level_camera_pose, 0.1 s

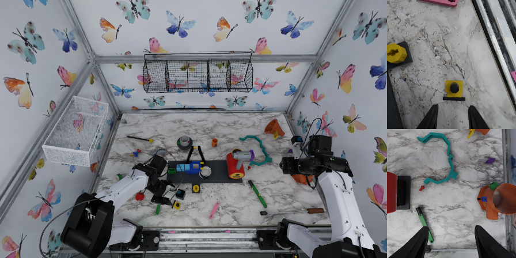R 405 690 362, 0 88 47, 100 1 0, 65. L -97 824 262, 47 87 -16, -33 0 -95, 39. Camera 881, 0 77 63, 100 0 0
R601673341500588547600501500065 L476706315547587484467500405039

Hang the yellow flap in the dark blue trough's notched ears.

R601673341500588547600501500064 L476706316547587484467500405034
